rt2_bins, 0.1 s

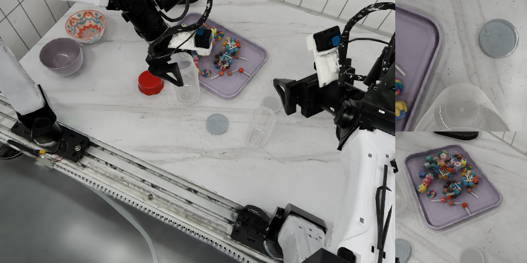R 279 -203 217, 58 67 -46, 77 -64 3, 93. L 261 50 122, 5 -49 -87, -99 -16 4, 74. Camera -134 -173 681, 41 19 -89, 42 -91 0

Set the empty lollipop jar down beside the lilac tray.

0 129 125 128 127 130 125 0 128 128 123 132 128 129 81
